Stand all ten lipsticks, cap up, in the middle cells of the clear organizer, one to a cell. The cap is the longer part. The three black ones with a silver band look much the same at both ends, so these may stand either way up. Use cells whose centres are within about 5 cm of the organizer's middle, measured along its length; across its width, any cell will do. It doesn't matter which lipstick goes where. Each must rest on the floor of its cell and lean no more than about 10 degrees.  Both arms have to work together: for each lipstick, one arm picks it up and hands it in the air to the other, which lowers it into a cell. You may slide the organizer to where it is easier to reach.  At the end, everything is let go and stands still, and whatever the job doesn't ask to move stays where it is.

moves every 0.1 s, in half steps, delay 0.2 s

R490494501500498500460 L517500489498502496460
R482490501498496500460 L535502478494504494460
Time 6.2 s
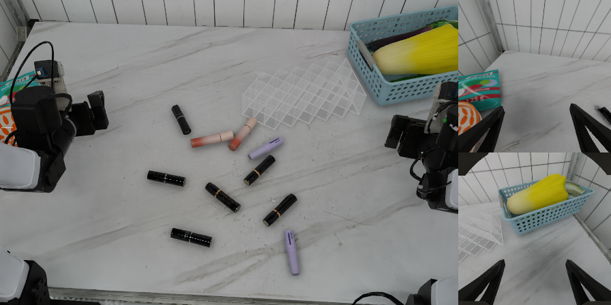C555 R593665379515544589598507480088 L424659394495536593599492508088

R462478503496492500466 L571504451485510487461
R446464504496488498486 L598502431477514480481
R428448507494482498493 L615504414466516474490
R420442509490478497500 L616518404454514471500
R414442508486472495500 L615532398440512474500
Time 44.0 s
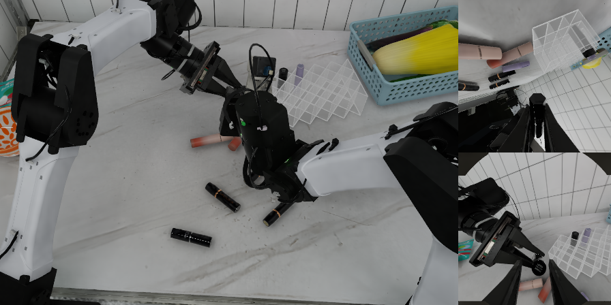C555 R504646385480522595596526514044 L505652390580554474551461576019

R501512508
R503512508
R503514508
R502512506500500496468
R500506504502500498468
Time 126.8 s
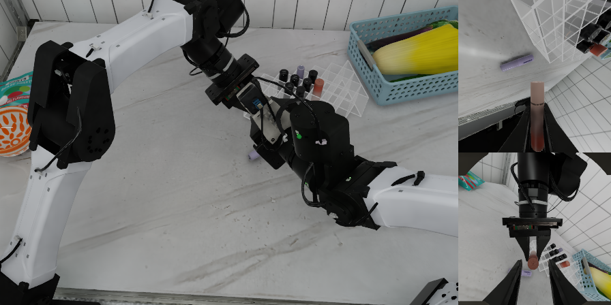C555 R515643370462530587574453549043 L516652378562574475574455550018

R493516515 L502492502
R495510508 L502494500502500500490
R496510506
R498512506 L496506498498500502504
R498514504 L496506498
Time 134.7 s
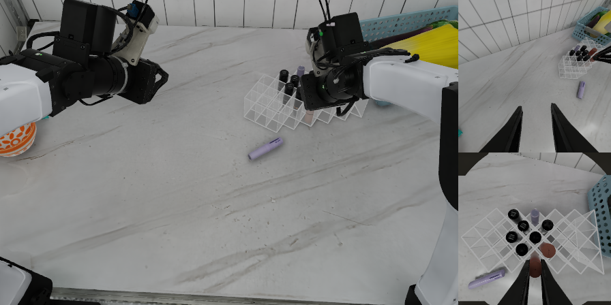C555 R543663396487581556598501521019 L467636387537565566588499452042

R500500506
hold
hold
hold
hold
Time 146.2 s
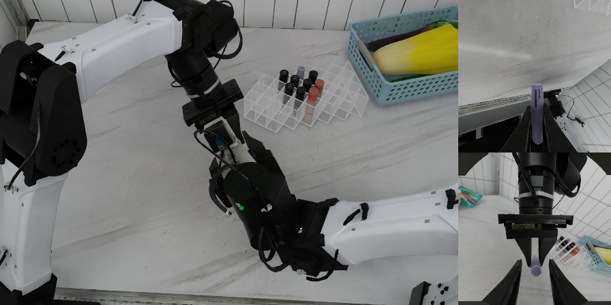C555 R501643354475521594589466532044 L504651358543583466589468533016

R506514502 L500496500500500500504
R508514499
R508516499
R510516499 L500496500502500500490
R508514499
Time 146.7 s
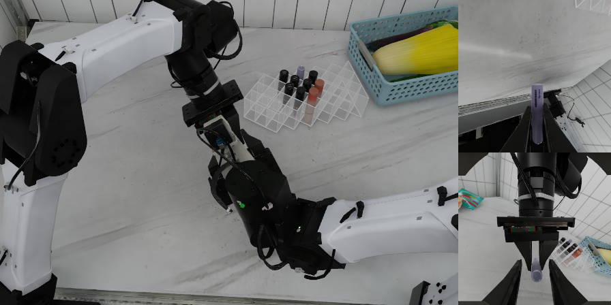C555 R501643354473521594589467532044 L504651358543583466589468533016

R504508500498500498466 L500498500500500500504
R500502500500500500466
R500500500500500500481
R498500500500500500494 L500496500500500500490
R498500500500500500494
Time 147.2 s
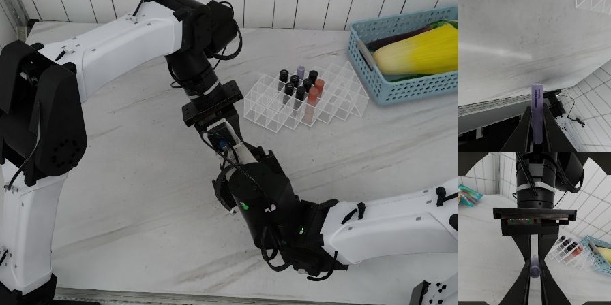C555 R502645354474522594588466533017 L504651358543583466589468533016

R498500500500500500494 L500496500500500500504
R498500500500500500504 L500496500500500500526
L500498500500500500526
L500498500500500500516
hold
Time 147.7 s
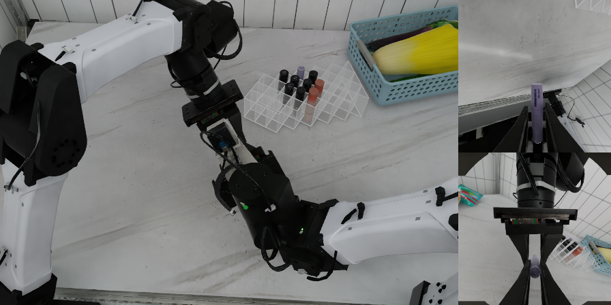C555 R502646354473522594588466533017 L504650358543584466589468533040

R500496500500500500490
R500496500500500500504
L491480509
L479462517
R501482490 L458454535524508494500
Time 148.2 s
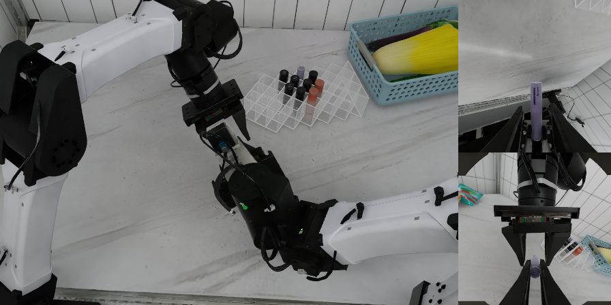C555 R502646354473522594588466533017 L504648359543584466589467533041

R503468480 L437462544542518491500
R531456514490504499500 L425476545564528492500
R557446550482506499500 L427468553585534486500
R578458591466512500500 L438466558599538487500
R587480606452512499500 L447472570606538491500
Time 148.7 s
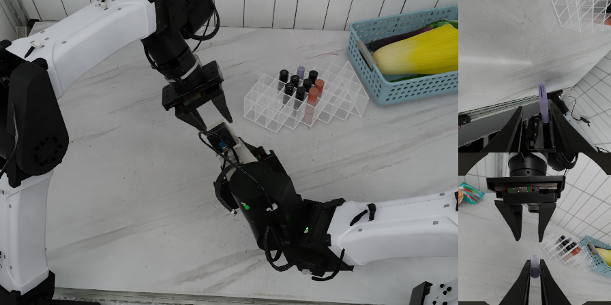C555 R507639359476526594589467532017 L491642364545588484589457515041

R577506601436508502500 L451478579610536499500
R570522592426508507500 L452482587613532504500
R564538582423508511500 L448478592613528512500
R559548572421510517500 L448468596613524516500
R554554555431510519500 L450462596606518519500
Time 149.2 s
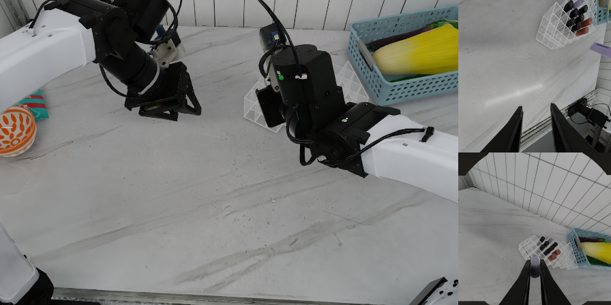C555 R524631383487549586594480526017 L480642370545587519589460477041

R547554543441510520500 L450458594598514520500
R527560518455506517500 L454456587583510518500
R512560503465504514500 L457456579573506517500
R499552492477500512500 L468456564559504512500
R493538492487500509500 L475460552547504509500
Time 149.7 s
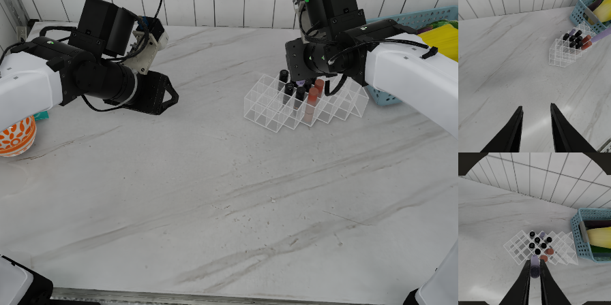C555 R535639395488572568598496521017 L470641380539576552588486455041

R494520496494500506500 L487462539534502504500
R496518496 L492466529528500502500
R498516496 L495472520522500501500
R498516498 L495474516520500499500
R498514498 L497476516518500499500
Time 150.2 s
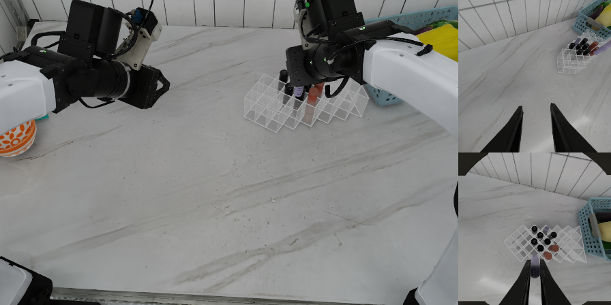C555 R534642394486575565598500522017 L468640385537570561588495452041

R498514498 L497476514518500499500
R500512498 L497476514516498499500
R500510498 L499480514512498497500
R498506500 L499488510506498498500
L500496506
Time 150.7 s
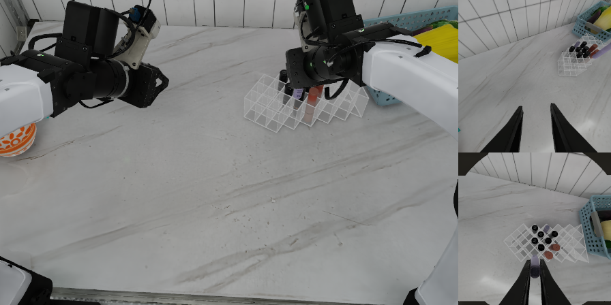C555 R534643394485575564598501521017 L467637386537565566588498452041

hold
hold
L502504498
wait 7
R500496504
R500492506504500500500
R500492506
R498492506
R498498504
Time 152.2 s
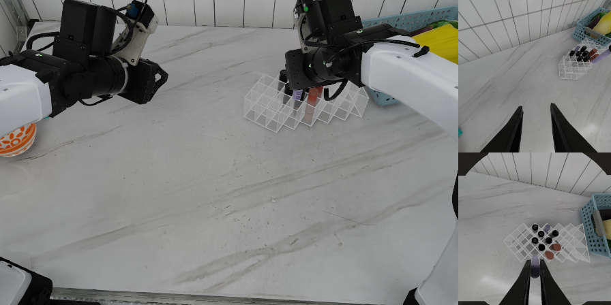C555 R534644394485575564598501521017 L467636387537565567588499452041

R498502504
R498510504498500498500
R500520502
R500526502494500496500
R502526502494500496500
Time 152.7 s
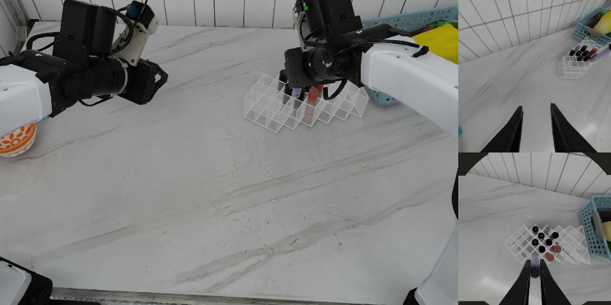C555 R533645395485575564598501521017 L467636387537565566588498452041

R500524502494500496500
R500524502494500496500
R500522502494500496500
R502522502494500498500
R502524502494500496500
